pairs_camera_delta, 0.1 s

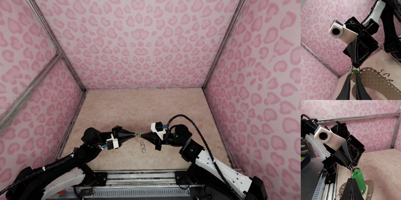R -32 179 621, -99 -8 11, 13 -70 70, 1. L -88 175 628, 99 -13 -12, 13 99 5, 9. Camera 885, -1 -64 -77

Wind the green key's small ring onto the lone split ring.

R: grip=-1 | L: position x=+3 y=-3 z=-1 rotation rx=+0.3 ry=+0.2 rz=-2.1 grip=+1
